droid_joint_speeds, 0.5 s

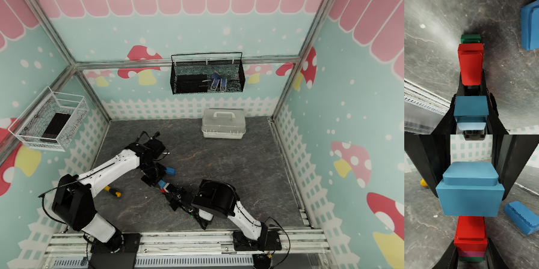R joints 66 128 35 80 11 3, 217 106 37, 56 80 -23, 82 -57 0, 31. L joints -31 96 72 -68 14 -83, 227 121 115, -13 -20 -97, 80 -60 2, 31. Camera -100 -79 898, 62 0 -79, -1 -100 -1

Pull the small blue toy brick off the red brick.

[0.00, 0.01, -0.01, 0.03, 0.00, 0.00, 0.48, 0.15, -0.61, -0.88, 0.25, 0.00, 0.11, 1.00]
